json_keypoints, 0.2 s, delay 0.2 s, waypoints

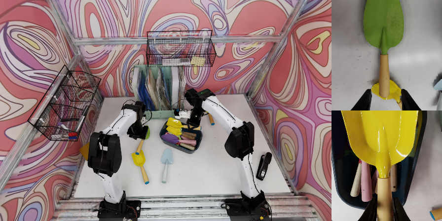R 384 -67 124, -5 17 -98, 94 -33 -10, 22. L 334 225 88, -3 0 -100, -19 -98 1, 40. Camera -102 69 872, 63 1 -78, -1 -100 -2
{"right": {"points": [389.8, -87.7, 242.0, 364.3, -60.6, 126.0, 404.0, -74.3, 121.7]}, "left": {"points": [337.8, 225.4, 207.9, 328.6, 195.4, 88.2, 339.9, 254.7, 87.7]}}

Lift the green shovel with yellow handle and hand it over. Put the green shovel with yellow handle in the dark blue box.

{"right": {"points": [390.7, -88.6, 241.5, 371.8, -64.0, 124.8, 397.6, -72.8, 122.0]}, "left": {"points": [336.3, 225.1, 208.6, 328.4, 195.0, 88.7, 340.9, 255.5, 88.6]}}
